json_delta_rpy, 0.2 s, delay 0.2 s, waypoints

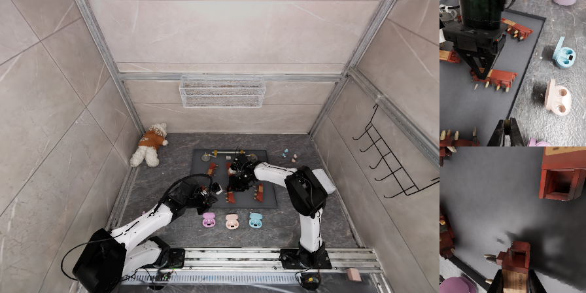R 309 -1 32, -3 48 -88, 17 -86 -48, 24. L 215 82 118, 30 -72 -63, -93 -37 -2, 6. Camera -121 62 902, 64 0 -77, 0 -100 1

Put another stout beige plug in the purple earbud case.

{"right": {"position": {"x": 0.1, "y": -0.1, "z": 0.0}, "rotation": {"roll": 0.6, "pitch": -0.1, "yaw": 0.1}, "grip": 0.20}, "left": {"position": {"x": -70.3, "y": 47.0, "z": -33.9}, "rotation": {"roll": 18.4, "pitch": 8.9, "yaw": 27.5}, "grip": 0.00}}
